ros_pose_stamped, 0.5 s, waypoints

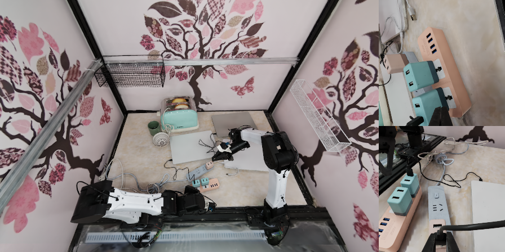R 277 -69 111, -34 88 -34, 93 37 3, 13. L 106 33 87, 53 -45 -72, -73 19 -66, 0. Camera -125 70 883, 64 0 -77, -1 -100 -1
right_pose: {position: {x: 0.2772, y: -0.0692, z: 0.1108}, orientation: {x: -0.453, y: -0.683, z: -0.330, w: 0.468}}
right_gripper: {position: 0.0132}
left_pose: {position: {x: 0.1056, y: 0.0332, z: 0.0873}, orientation: {x: -0.521, y: 0.766, z: -0.364, w: 0.099}}
left_gripper: {position: 0.0000}

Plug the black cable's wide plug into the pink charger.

right_pose: {position: {x: 0.2752, y: -0.0663, z: 0.1172}, orientation: {x: -0.460, y: -0.671, z: -0.327, w: 0.481}}
right_gripper: {position: 0.0000}
left_pose: {position: {x: 0.1057, y: 0.0334, z: 0.0871}, orientation: {x: -0.524, y: 0.763, z: -0.364, w: 0.102}}
